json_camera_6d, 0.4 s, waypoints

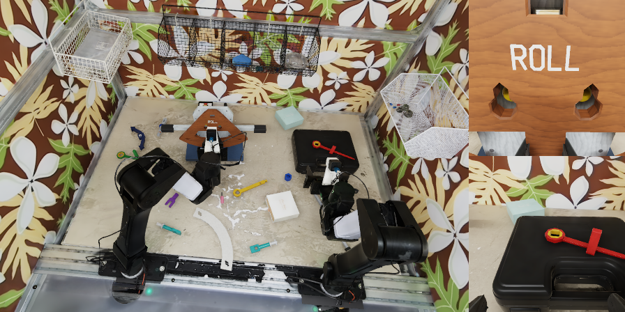R 309 47 922, 2 -69 72, 100 2 -1, 95. L -76 -73 943, -1 -83 56, 100 1 3, 26. Camera 876, 3 -57 -82
{"right": {"position": [0.309, 0.047, 0.922], "rotation": [0.007, -0.722, -0.692, 1.000, 0.016, -0.007], "gripper": 0.095}, "left": {"position": [-0.076, -0.073, 0.943], "rotation": [0.031, -0.564, -0.825, 0.999, 0.006, 0.034], "gripper": 0.026}}

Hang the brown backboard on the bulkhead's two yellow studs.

{"right": {"position": [0.309, 0.047, 0.922], "rotation": [0.007, -0.722, -0.692, 1.000, 0.016, -0.007], "gripper": 0.095}, "left": {"position": [-0.075, -0.076, 0.945], "rotation": [0.032, -0.566, -0.824, 0.999, 0.006, 0.034], "gripper": 0.000}}
